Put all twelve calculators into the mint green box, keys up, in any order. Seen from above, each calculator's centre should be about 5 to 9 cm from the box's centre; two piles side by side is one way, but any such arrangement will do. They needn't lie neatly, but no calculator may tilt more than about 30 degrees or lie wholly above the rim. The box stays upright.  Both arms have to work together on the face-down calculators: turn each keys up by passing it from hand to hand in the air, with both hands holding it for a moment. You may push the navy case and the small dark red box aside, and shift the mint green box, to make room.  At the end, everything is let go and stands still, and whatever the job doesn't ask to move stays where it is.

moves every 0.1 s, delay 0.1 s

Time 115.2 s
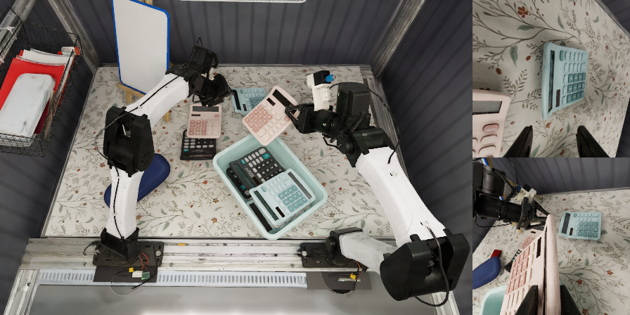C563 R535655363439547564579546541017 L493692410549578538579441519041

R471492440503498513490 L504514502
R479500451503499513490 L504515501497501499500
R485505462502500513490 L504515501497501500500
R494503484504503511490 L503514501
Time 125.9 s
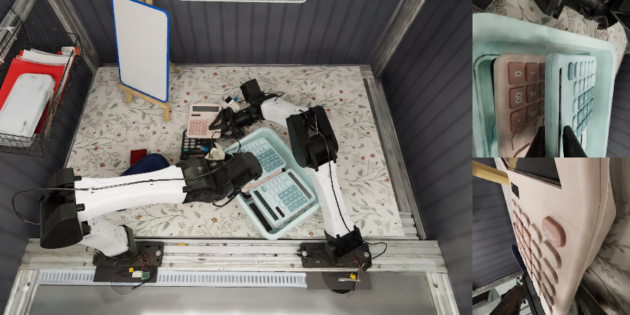C563 R480709384413545483547588497049 L508679333536574557563436544015

R502499498 L501503499498501500529
R502499498 L500503499498501500529
R501498498498501500460 L500502498498501500522
R501497498498501500460 L499501498
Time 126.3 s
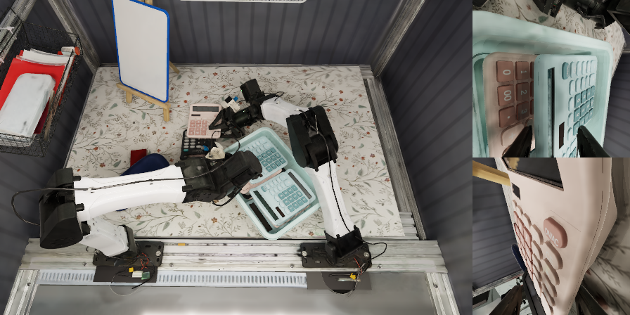C563 R480709384413545483546589497039 L508678334537574556562435544042

R502496498498501500471 L497497495
R503499499498502498478 L495493492
R503499499499501498478 L491485486
R503498499499501498478 L488479481
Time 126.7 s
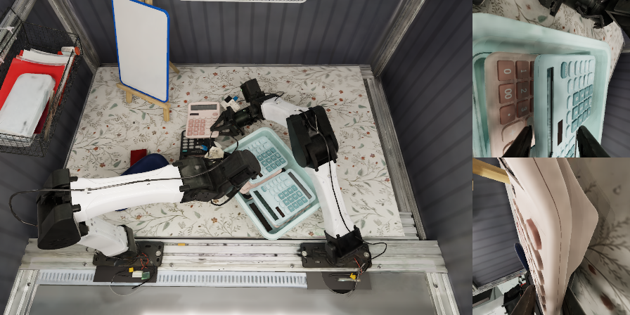C563 R480708384412543482545589497022 L508677333538574556562435544042

R503497499 L482470480501503505500
R502496499 L475466482503506509500
R502491498 L463475492507514518500
R502486499 L454486500511522526500
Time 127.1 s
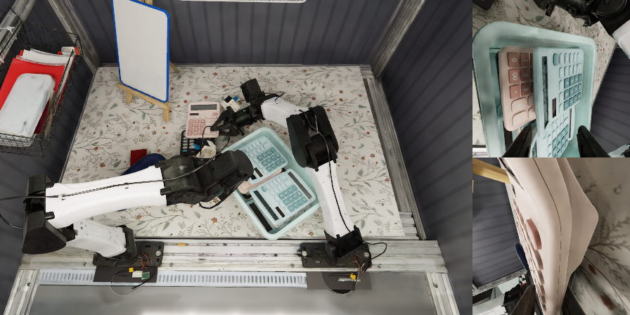C563 R480708384412543482545589497022 L503666328540573555564434541042

R503475499500501498490 L450501505514529532495
R503464499502501499490 L450511508515534536495
R502451499506501501490 L455521506515538538500
R501440501511501504490 L461522506514541538500
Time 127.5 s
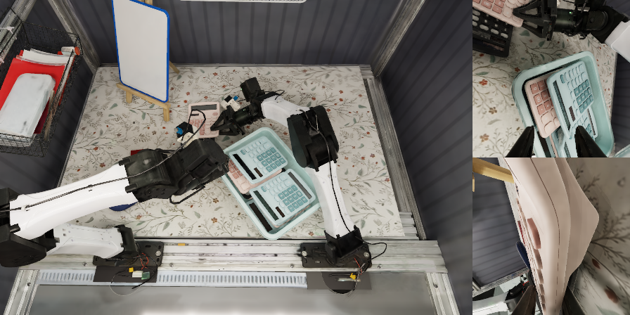C563 R480706384412544481545589495021 L488662331537573558583447514038

R501430502518501507480 L466523506515543537500
R500426502524501510483 L470522506515544536500
R501422499522503508483 L475523506515544534500
R501418498519505506483 L479521508516545533500
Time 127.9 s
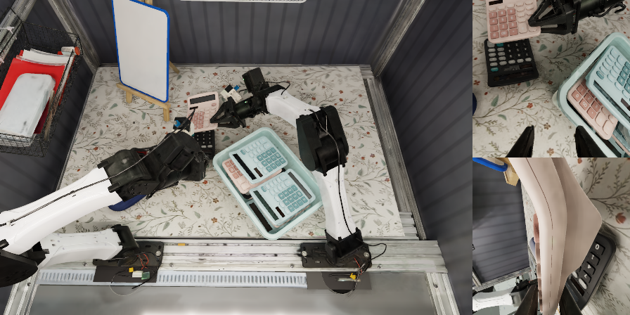C563 R481691383410542486542591504018 L475668335532576557594477476038

R506414488512512499490 L482521510517545531500
R511412476505519493490 L484520511517545531500
R519419461499528490490 L487519512518545530500
R525427454495535489490 L489518513519545529500
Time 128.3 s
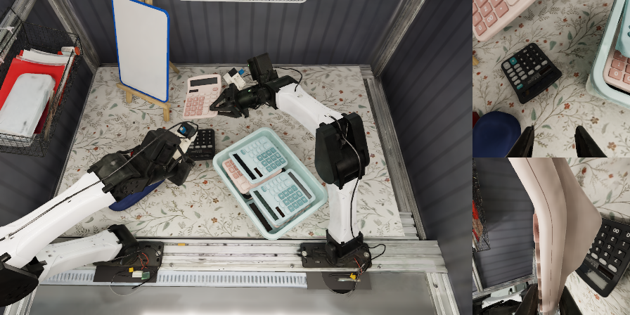C563 R483669379411545500545589508017 L465675339531577556581510442038

R533448447492541495490 L490519513520545529500
R537464446491546501490 L491518513521545529500
R541482443492547510490 L493519515521544528500
R540483446496548519490 L494521517521542528500
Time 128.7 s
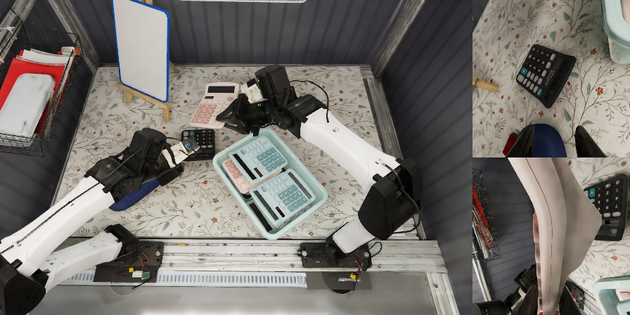C563 R491656355419554523552584484017 L458682343531575558547541422038

R542481454502547526490 L498525518519537524500
R544476463505545531490 L502528519517533521500
R540480483507539530490 L508524516513525514500
R535488497507534528490 L511518514509517508500
